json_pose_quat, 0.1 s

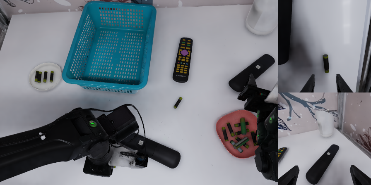R 365 -343 127, 96 -23 -16, -25 -96 -10, 87. L 155 105 46, -2 1 -100, -99 12 2, 33. Camera 10 -15 724, 47 4 -88, 3 -100 -3
{"right": {"position": [0.365, -0.343, 0.127], "rotation": [0.046, 0.752, -0.127, 0.645], "gripper": 0.087}, "left": {"position": [0.155, 0.105, 0.046], "rotation": [0.002, 0.662, -0.749, -0.010], "gripper": 0.033}}

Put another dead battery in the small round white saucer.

{"left": {"position": [0.153, 0.102, 0.035], "rotation": [0.002, 0.681, -0.732, -0.010], "gripper": 0.023}}
